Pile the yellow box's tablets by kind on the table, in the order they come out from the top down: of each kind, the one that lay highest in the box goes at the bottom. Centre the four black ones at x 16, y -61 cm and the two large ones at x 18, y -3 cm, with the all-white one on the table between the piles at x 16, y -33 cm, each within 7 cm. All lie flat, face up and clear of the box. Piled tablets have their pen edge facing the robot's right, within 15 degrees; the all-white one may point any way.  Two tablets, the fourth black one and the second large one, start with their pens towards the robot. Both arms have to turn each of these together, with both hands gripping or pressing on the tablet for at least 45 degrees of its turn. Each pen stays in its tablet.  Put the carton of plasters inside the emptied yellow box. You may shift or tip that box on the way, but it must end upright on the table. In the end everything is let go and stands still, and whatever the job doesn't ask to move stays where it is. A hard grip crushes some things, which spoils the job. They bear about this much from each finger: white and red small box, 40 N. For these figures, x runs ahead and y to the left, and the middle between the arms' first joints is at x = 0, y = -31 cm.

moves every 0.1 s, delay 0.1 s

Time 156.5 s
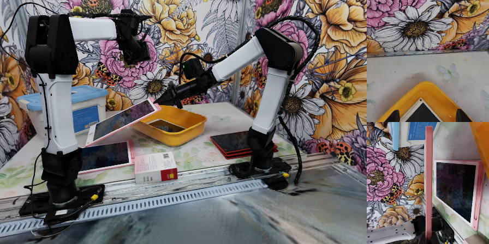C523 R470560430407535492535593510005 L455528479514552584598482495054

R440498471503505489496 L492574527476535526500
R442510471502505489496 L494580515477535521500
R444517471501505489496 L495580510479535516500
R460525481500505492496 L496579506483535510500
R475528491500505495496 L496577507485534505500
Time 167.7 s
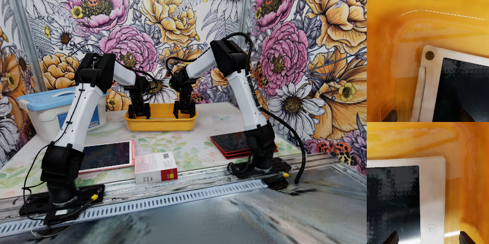C523 R501602484492595529600509497061 L446602486499592539599496512059

R499525499497500499500 L503514491496501499500
R500522498497500499500 L502514489495501499500
R501521498497500499500 L502514489495500499500
R501520497496500498500 L502514489495501499500
R501519498497500498500 L501513489495501500500
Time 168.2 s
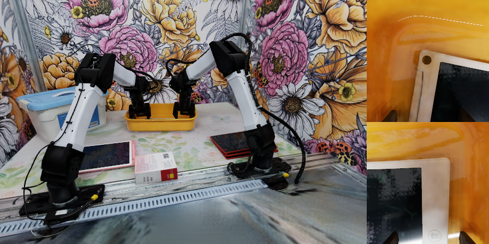C523 R501603484491595530599510497061 L446602487500591541599495512059

R501517498497500498500 L501513488495501500500
R501512499 L501513488494501500500
R501511499 L501513488494501500500
R496508499498500502500 L505510487495505496500
R492505500498500506500 L510507486495509493500
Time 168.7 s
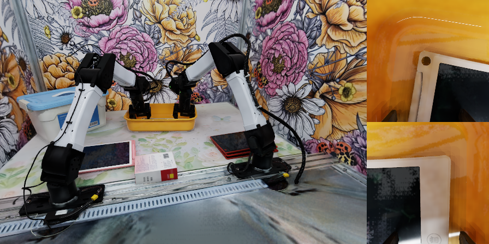C523 R501605484492595529599510497061 L447602487500591541599494512059

R486504501499499510500 L518506485495513490500
R480502502500498513500 L527504484495517487500
R475500502500497516500 L534503484495518485500
R473499501500496517500 L539502484495518484500
R472496501500496517500 L540500485496516483500
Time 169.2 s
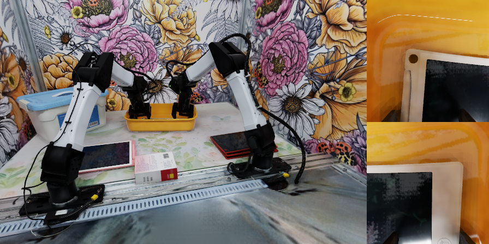C523 R498604485486594531599516498061 L449602487510591541599489502060

R469493501500495518500 L543498485496514482500
R469486501501495518500 L541490485496513482500
R469480501501495518500 L540482485495513483500
R469470500501495518500 L540469484496512483500
R469460500502495518500 L540455484496512483500
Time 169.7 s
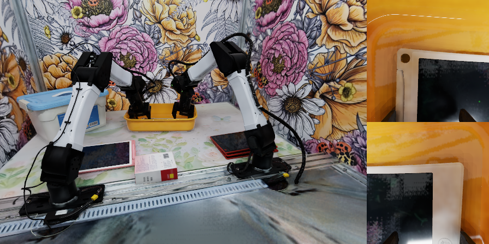C523 R498604486481594530598521498061 L449601486515591540599484498060

R470445499502495518500 L540439486498511483500
R470430499503495518500 L539423492501511482500
R468431501504495518500 L538428497504510483500
R467436504507495518500 L536440498506509484500
R466448502506495518500 L536454496505509485500
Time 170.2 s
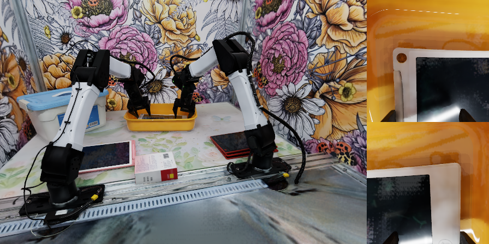C523 R499598485480595526598522496061 L450593484520593532598480498060

R467456502506495517500 L537460495505509486500
R466457503507495517500 L536460497506509486500
R466456505507495517500 L536459500507509486500
R467458505507495517500 L535460501507509486500
R467461505507495517500 L535462501507509486500
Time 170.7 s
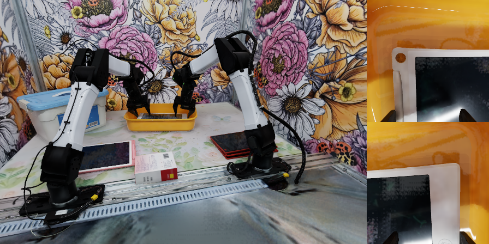C523 R499596484479595525597522496061 L450591483520593531598479498060

R467463505507495517500 L536464501507509486500
R467464505507495517500 L536465501507509486500
R467464505507495516500 L536465501507509486500
R467465505507495516500 L536465501507509486500
R471445505508495517500 L534448502510509485500
R476425505510495517500 L533431503513510485500
R478410500509495517500 L534416497513510484500
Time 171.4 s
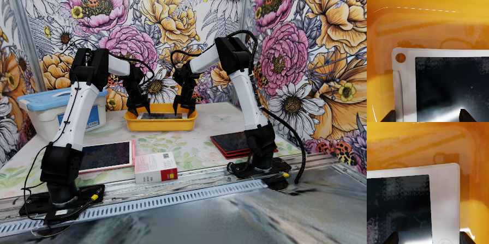C523 R499593484479594526597523496061 L450590482521593531598479498060

R480406494508494517500 L535406492512509483500
R484425475506492515500 L540418473509508483500
R489449457503491512500 L544436456507507484500
R493472444500489510500 L548457441504506485500
R495485438498489508500 L550469440504504486500
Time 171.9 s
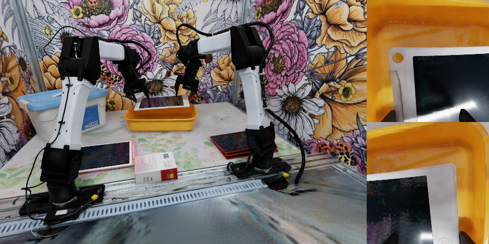C523 R501569480472590534595530499061 L452570475524589538597475497060

R494491441499489509500 L549474448507503486500
R492490444500490510500 L547475455509501487500
R490490446501490511500 L546474458511500486500
R488490448502491512500 L545473461512499486500
R488493449502492512500 L546476463512499485500
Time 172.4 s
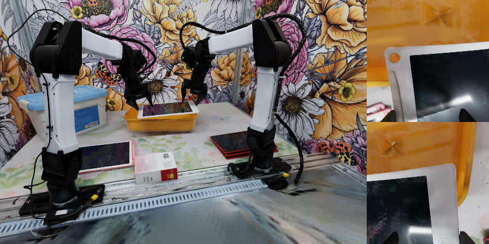C523 R508570457472592528596527505061 L460571448524591533597474502060

R487495450502492512500 L547478465512499485500
R486498453502493513500 L548482467512498484500
R485501454501493513500 L549485467512497483500
R481511462501494513500 L548495476512498482500
R478519470501495514500 L547504486512498481500
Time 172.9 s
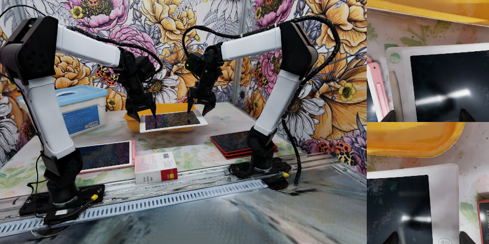C523 R514576435473593524596525512061 L466576425519592533597477507060

R472531485502497515500 L543515503513499481500
R468536497504499516500 L540521515514499481500
R464528506505500517500 L538513524515499480500
R464519509506500518500 L538506527515500481500
R464507511507500518500 L538497527515501482500
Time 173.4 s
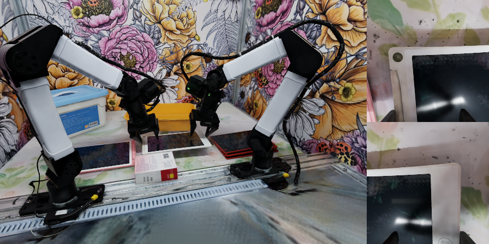C523 R517595426475595520597523513061 L468594416519593532597477511060

R464500511507499518500 L538491526515502482500
R463492511506499518500 L537483525514502482500
R463487511506498517500 L537477525514503482500
R464483510505498517500 L538473525513503482500
R465483509505498517500 L538473524513503482500
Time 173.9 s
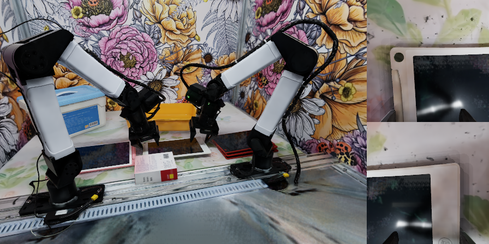C523 R516601426475594522597523512061 L468600416519592534596476511060

R465483508504498517500 L538473523512504482500
R465483508504498517500 L538473523512504482500
R465483508504498517500 L538473523512504482500
R465483508504498517500 L538473523512504482500
R466488508504498517500 L539476524512504482500
R468493507504497517500 L541479526512504482500
R468494507504497517500 L541480526512504482500
R468493507504497517500 L541479526512504482500
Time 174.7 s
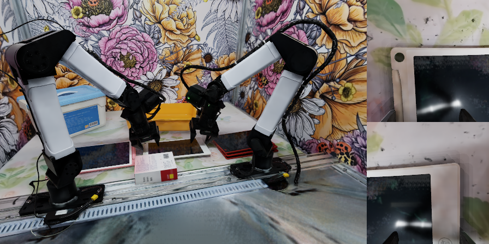C523 R517603426475594522597523512061 L469601417518592535597477512060

R479492507505498512500 L528480520512502487500
R491493507505499507500 L515484515511501491500
R503496506505500502500 L503488511510499496500
R515499504504502497500 L491492506509498500500
R515497504504501497500 L489491504507498500500
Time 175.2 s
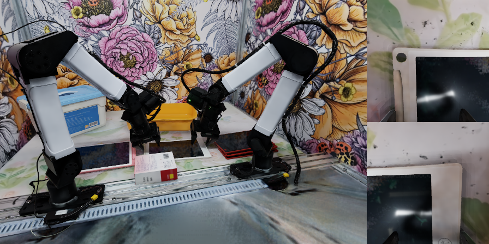C523 R517604426474594523596523513061 L469602418519591537596475511060

R516495503502501497500 L488490502505499501500
R515484499501501496500 L489477501504499501500
R514473495500501496500 L489465498503499501500
R503460478499500501484 L485456478501498499483
R493453462499499506484 L482450462501497497483
